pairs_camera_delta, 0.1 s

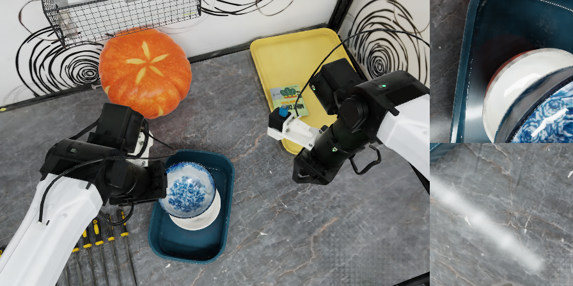R 166 59 623, -30 51 81, 60 -56 57, 16. L -113 92 638, 27 28 92, 96 -18 -23, 3. Camera 754, 0 -43 -90

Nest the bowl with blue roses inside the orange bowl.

R: grip=+1 | L: position x=+5 y=+1 z=-4 rotation rx=+1.6 ry=+0.4 rz=-1.2 grip=-3
